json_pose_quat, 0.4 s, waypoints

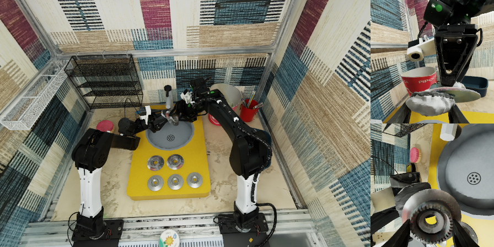R 409 -38 247, 21 73 -65, 11 -68 -73, 52. L 427 10 238, 21 -94 27, -95 -25 -16, 45. Camera -147 -75 853, 64 -1 -77, -4 -100 -2
{"right": {"position": [0.409, -0.038, 0.247], "rotation": [0.401, -0.908, -0.006, -0.118], "gripper": 0.052}, "left": {"position": [0.427, 0.010, 0.238], "rotation": [0.445, 0.438, -0.418, 0.660], "gripper": 0.045}}

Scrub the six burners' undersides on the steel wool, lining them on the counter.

{"right": {"position": [0.440, -0.022, 0.258], "rotation": [0.405, -0.906, -0.014, -0.121], "gripper": 0.028}, "left": {"position": [0.428, 0.011, 0.238], "rotation": [0.445, 0.438, -0.417, 0.660], "gripper": 0.041}}
